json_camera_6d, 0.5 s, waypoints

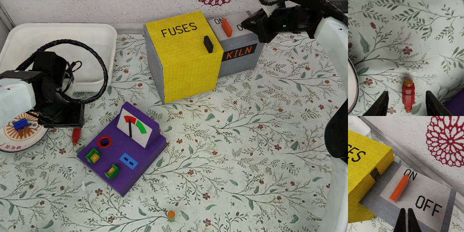R 199 -252 730, -61 -20 77, 66 -66 36, 2. L -281 15 745, 0 30 95, 100 -1 0, 48. Camera 708, 0 -49 -87
{"right": {"position": [0.199, -0.252, 0.730], "rotation": [-0.432, -0.727, -0.533, 0.664, -0.656, 0.357], "gripper": 0.002}, "left": {"position": [-0.281, 0.015, 0.745], "rotation": [-0.011, -0.953, 0.302, 1.000, -0.010, 0.004], "gripper": 0.048}}

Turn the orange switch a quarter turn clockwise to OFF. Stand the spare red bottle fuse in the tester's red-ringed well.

{"right": {"position": [0.197, -0.250, 0.737], "rotation": [-0.431, -0.730, -0.530, 0.667, -0.654, 0.358], "gripper": 0.002}, "left": {"position": [-0.280, 0.021, 0.747], "rotation": [-0.013, -0.948, 0.317, 1.000, -0.011, 0.008], "gripper": 0.047}}
